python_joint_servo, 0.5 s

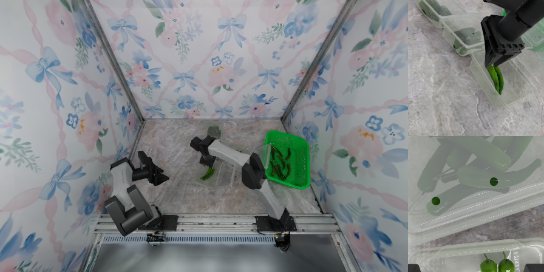R joints 51 136 123 -74 16 72, 297 48 46, 24 -13 -96, -38 -92 3, 30. L joints 35 76 49 -75 65 78, 204 281 128, 45 -79 -41, -70 -60 39, 74. Camera -126 59 886, 62 1 -78, 1 -100 -1
right.servo_j([0.882, 2.366, 2.152, -1.299, 0.274, 1.262])
right.gripper.move(0.030)
left.servo_j([0.613, 1.319, 0.858, -1.315, 1.136, 1.356])
left.gripper.move(0.074)

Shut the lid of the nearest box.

right.servo_j([0.906, 2.294, 2.224, -1.396, 0.292, 1.259])
right.gripper.move(0.033)
